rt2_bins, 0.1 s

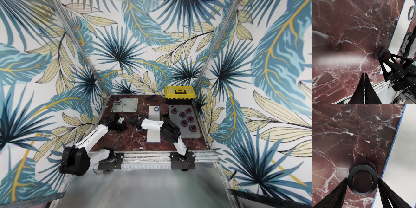R 250 68 43, 34 7 -94, 26 -97 2, 65. L 222 198 87, 22 -45 -87, 22 -85 49, 0. Camera -110 -56 888, 62 -2 -79, -2 -100 2

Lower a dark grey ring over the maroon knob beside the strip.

0 128 127 125 128 127 127 180 128 128 127 128 128 128 255
